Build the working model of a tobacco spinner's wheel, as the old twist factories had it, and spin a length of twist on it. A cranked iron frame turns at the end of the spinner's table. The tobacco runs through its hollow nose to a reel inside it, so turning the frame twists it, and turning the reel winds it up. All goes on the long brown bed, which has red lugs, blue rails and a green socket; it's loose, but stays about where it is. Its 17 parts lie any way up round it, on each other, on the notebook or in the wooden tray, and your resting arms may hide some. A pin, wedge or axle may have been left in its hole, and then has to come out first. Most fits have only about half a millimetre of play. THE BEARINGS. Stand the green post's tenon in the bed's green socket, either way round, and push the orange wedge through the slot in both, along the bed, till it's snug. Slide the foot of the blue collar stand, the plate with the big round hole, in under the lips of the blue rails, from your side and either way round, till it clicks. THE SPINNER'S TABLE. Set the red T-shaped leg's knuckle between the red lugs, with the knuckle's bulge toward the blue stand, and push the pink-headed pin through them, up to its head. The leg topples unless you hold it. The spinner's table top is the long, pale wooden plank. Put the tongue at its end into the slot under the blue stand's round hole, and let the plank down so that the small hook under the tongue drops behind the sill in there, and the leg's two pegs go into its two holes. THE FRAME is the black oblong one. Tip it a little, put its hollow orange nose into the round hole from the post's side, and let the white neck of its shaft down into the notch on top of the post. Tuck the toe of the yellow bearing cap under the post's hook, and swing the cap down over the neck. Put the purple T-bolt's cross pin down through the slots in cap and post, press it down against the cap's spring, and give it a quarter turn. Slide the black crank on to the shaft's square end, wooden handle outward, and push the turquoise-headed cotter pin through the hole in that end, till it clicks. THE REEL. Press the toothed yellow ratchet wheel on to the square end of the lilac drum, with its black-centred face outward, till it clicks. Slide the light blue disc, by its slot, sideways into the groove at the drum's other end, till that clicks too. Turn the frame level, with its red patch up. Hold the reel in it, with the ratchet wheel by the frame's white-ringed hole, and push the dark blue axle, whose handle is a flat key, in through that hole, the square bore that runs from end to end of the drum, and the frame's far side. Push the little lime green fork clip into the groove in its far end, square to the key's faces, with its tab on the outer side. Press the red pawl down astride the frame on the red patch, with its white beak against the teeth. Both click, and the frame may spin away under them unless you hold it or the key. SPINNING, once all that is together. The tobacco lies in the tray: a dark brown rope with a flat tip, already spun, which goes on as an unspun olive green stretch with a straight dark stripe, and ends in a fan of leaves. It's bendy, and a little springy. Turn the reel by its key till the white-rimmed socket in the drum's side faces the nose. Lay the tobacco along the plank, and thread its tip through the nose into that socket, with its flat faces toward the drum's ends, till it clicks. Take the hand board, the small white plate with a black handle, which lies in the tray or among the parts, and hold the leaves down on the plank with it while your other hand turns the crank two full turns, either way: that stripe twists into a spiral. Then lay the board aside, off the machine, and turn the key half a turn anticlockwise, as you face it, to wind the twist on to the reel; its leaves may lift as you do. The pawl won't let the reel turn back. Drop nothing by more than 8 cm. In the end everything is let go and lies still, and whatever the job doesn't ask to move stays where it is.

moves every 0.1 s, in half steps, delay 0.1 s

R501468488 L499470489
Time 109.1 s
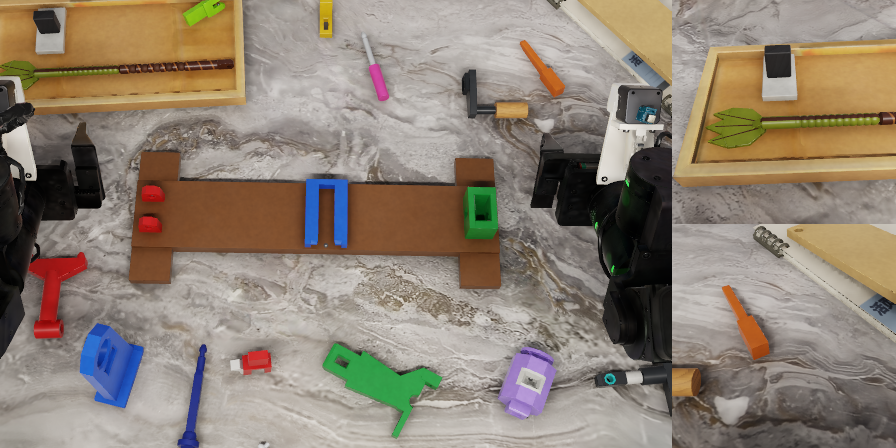C569 R572699351500548588600500500094 L431694350495540591600506503093

R500438478 L500440478
R499410467 L501412468
R498404461 L502410461
R497432454488500499500 L503442458487500502500
R495452455481500498500 L503462458479498502500
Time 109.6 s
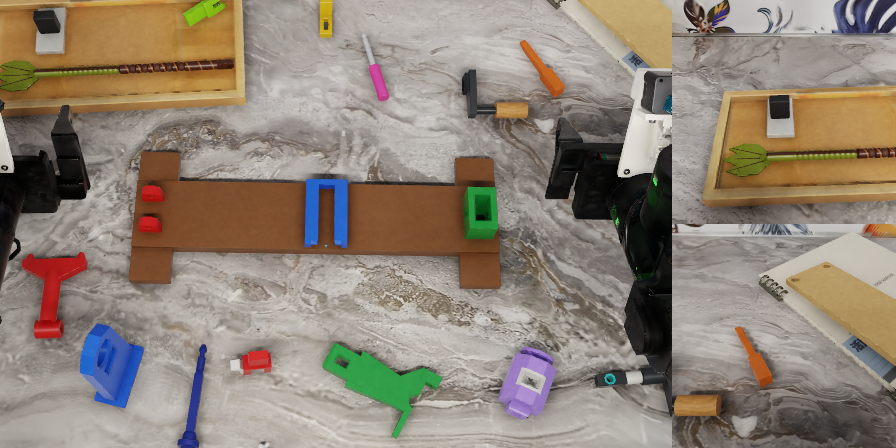C569 R572682346499544590600500501094 L432676345496535594600505502093

R493458456477502498500 L503472458474498502500
R494460454475502499500 L504474455471498501500
R494458449474504498500 L502474452470498499500
R496458444474504498500 L503472449469496500500
R496456439472504499500 L503470445469496500500
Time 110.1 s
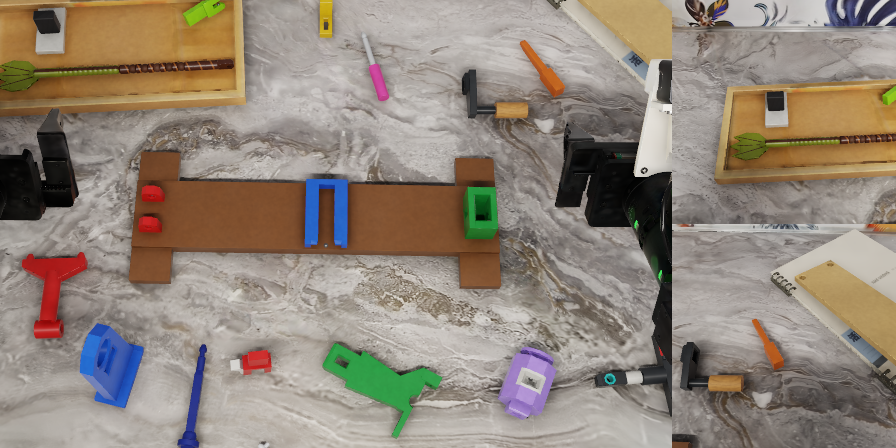C569 R570672340498551586600500502094 L433667339497543590600504501093

R497454437472504499500 L503468440469496500500
R497450434472504499500 L503464436468496499500
R497450429472504499500 L501462432466496499500
R497448425471506497500 L502458429466496499500
R498444422470506498500 L500458426466496499500
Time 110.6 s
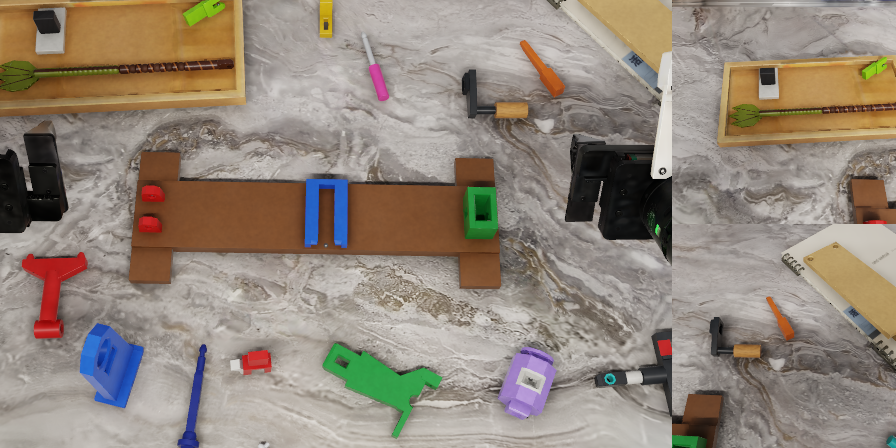C569 R567660331497562579600500503094 L436656330499556583600502500093

R499442420469506496500 L500456421464496500500
R502442416469506496500 L499454420464496500500
R501444414469506496500 L500450417462494501500
R502446411466506495500 L497456416461494502500
R503446411466508495500 L495456412462494504500
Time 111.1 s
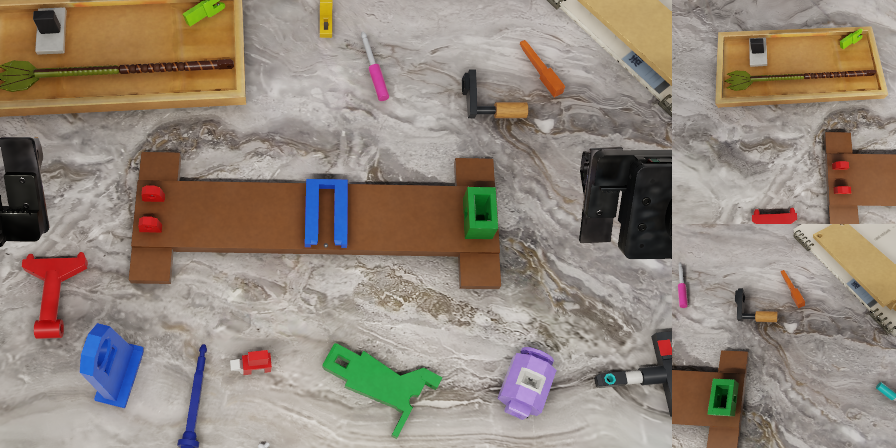C569 R564645319496572570600501504094 L439641319502568574600499498093

R505446410465508493500 L492456410460494505500
R507448409465508493500 L494454409460494505500
R512448409464508491500 L491452408460492505500
R517472428473510491500 L486476429469492505500
R523494448480510492500 L478502448477492507500
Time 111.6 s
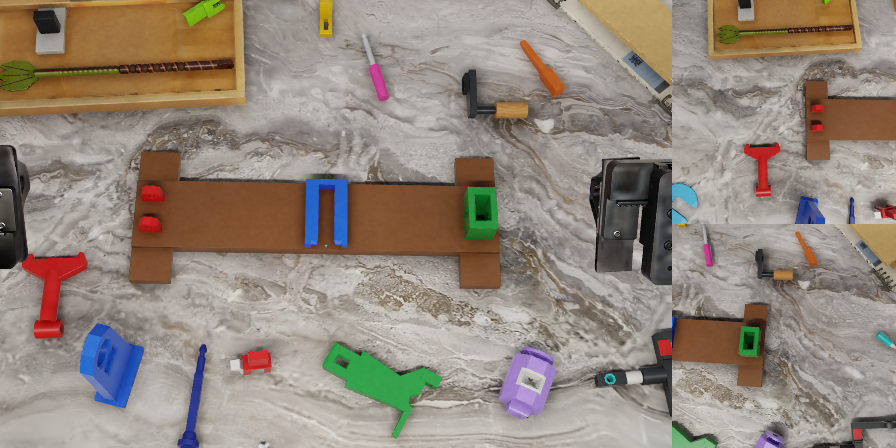C569 R559629306495582557600503505094 L443626306505580559600496497093

R526512464486510491500 L475518465482492509500
R522506477492506493500 L482512478490494507500
R518500486496504493500 L488506486494496505500
R515498490497504495500 L491502491496498505500
R512496492 L492500493
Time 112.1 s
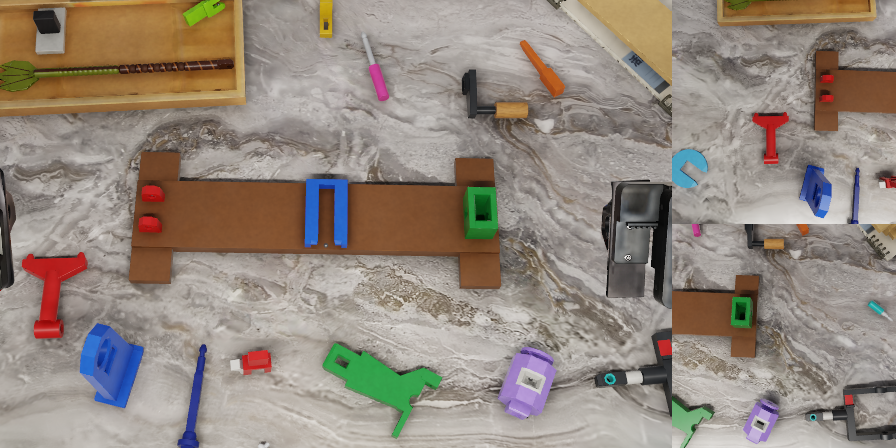C569 R562631302499586551600500502094 L440629302501585553600499500093

R507494496 L495498498
R504496498 L496498500
hold
hold
hold
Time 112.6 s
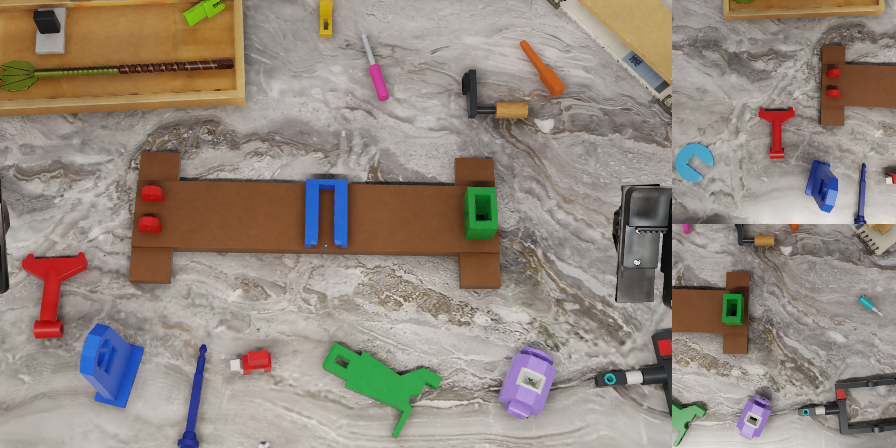C569 R563630301501586551600498500094 L440629301500585553600500500093

hold
R525524505501506502500 L528528506496524497463
R555550510500514500500 L555558510492550497463
R575572511498520501500 L582584510486572498480
R570574514502514504500 L598588511485582497500
R563570522503508505500 L614584507487586505500
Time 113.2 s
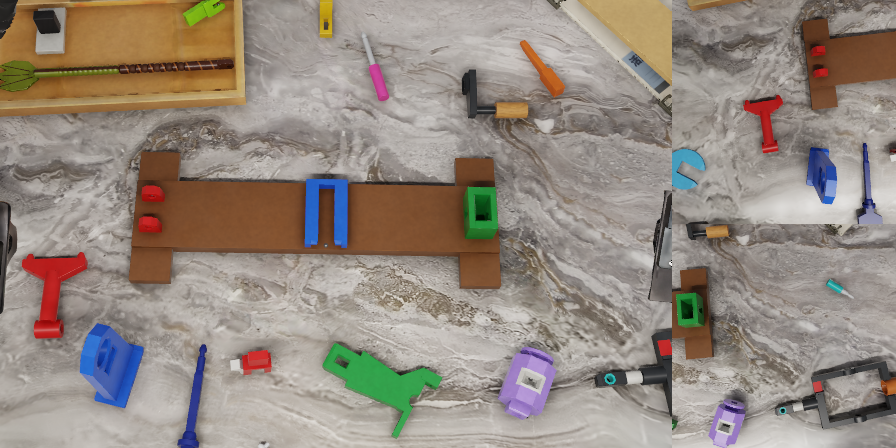C569 R574639301510587548599497486094 L445638301507589546598502481057

R559570528505506504500 L622584500489586514500
R558568531506504504500 L627586493490586523500
R561570532506504504500 L619588491490582528500
R537544528508496503500 L612588490490578528500
R511518526510490502500 L606588488490576530500
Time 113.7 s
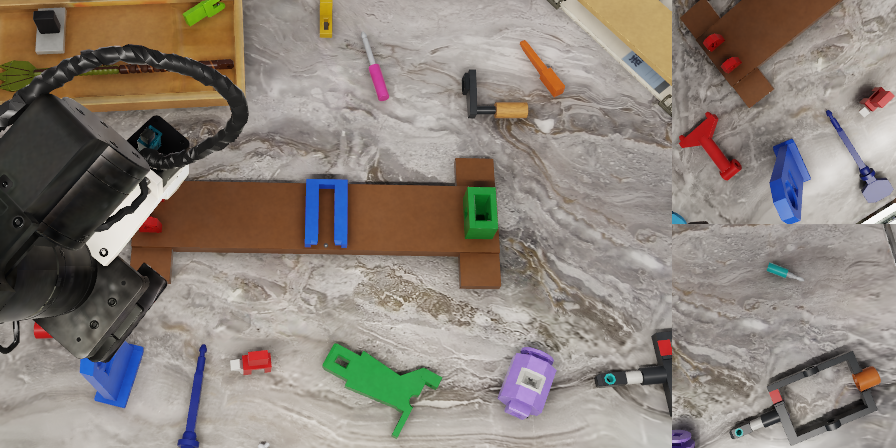C569 R591654301517589543595497469094 L467655300513595529574510433057

R488500524511484503500 L603590485491576531500
R486502516508488503500 L600590485491576531500
R488504511505490504500 L600588485491576531500
R488506508504492503500 L602582488490576530500
R491504505502494504500 L605578489490578530500
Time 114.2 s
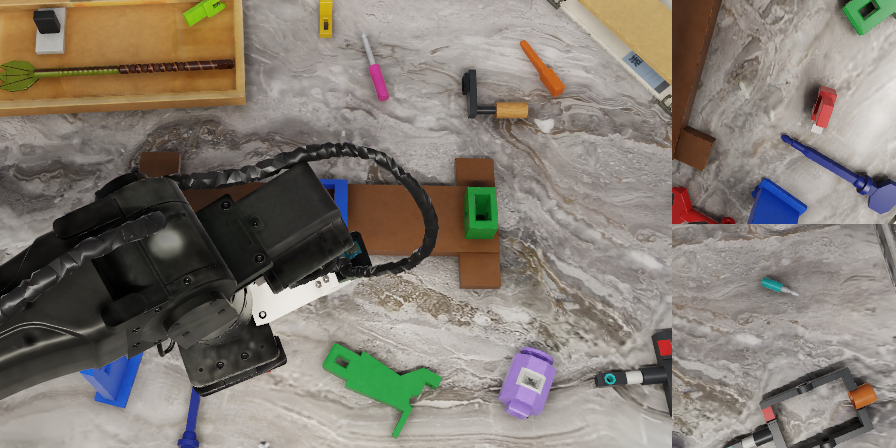C569 R592655304516587547596498472094 L487674296501599516531515406057

R495504503 L604580487490578530500
L599582483490578532500
L594584481487580536500
L591584480485580537500
L581584479485578541500
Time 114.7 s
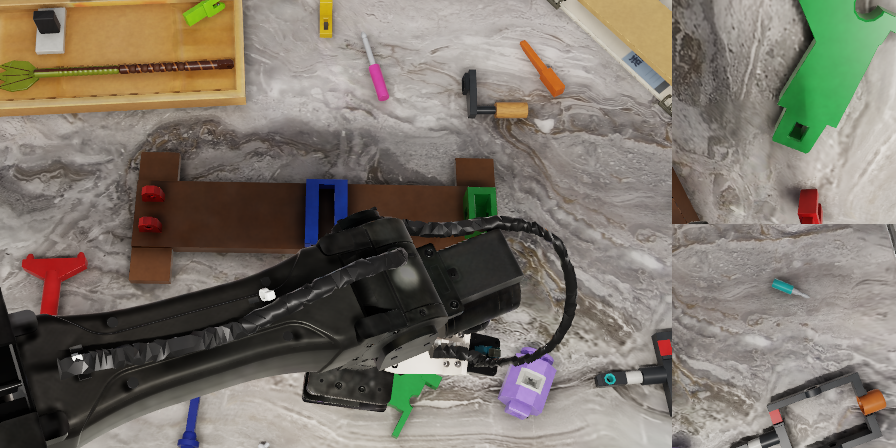C569 R591655305513587548597499474094 L511691294489598514480512403057

L539558480488556533500
L502530481490534523500
L474504484491516518500
L477496490492508511500
L480496492493504508500
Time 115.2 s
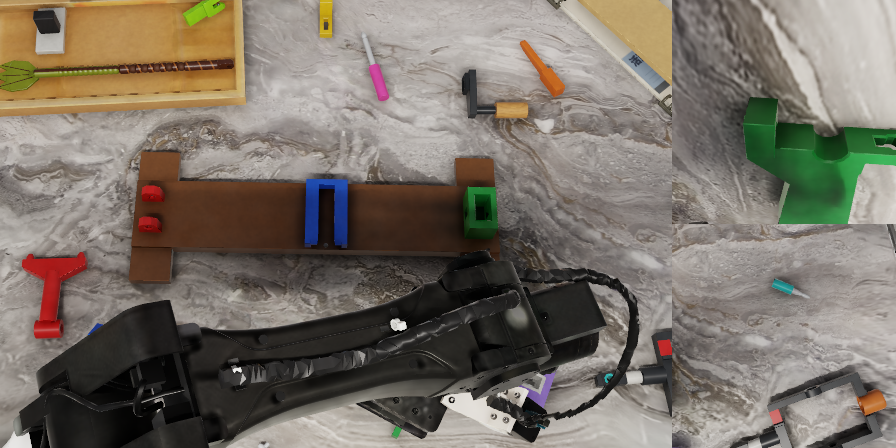C569 R591655305513587548597499474094 L520701292480597516453505412057

L482496491495504507500
L485498492494502505500
L490498494
L493498495
L496498497
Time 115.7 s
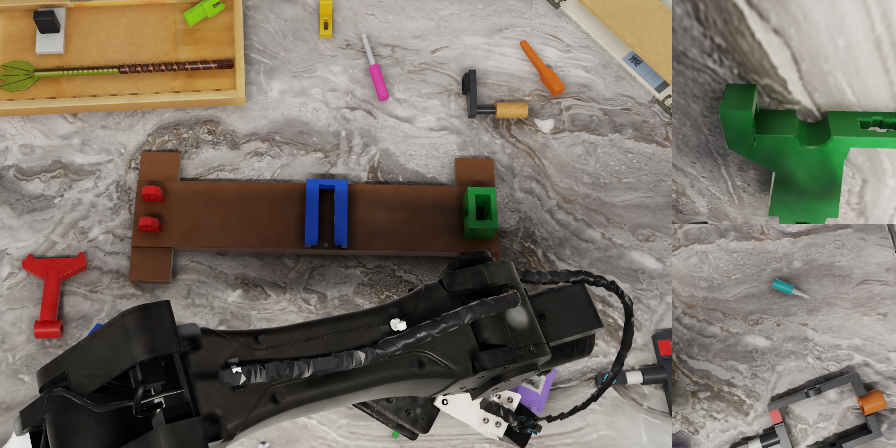C569 R591655305513587548597499474094 L519701291477596515451502413057

hold
hold
hold
hold
hold
